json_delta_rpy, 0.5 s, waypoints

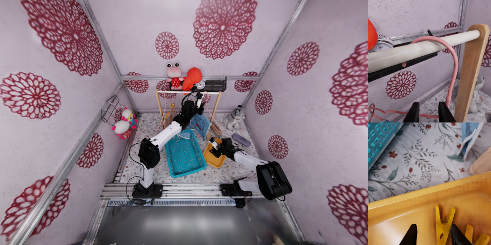R 283 -179 49, 45 44 -78, 69 -73 -1, 38. L 484 -78 387, 78 -63 -2, -63 -78 -6, 25. Camera -112 56 891, 63 0 -77, 0 -100 0

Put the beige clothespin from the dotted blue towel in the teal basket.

{"right": {"grip": 0.43}, "left": {"position": {"x": -6.3, "y": -9.5, "z": 1.5}, "rotation": {"roll": 3.2, "pitch": -1.7, "yaw": 21.6}, "grip": 0.28}}
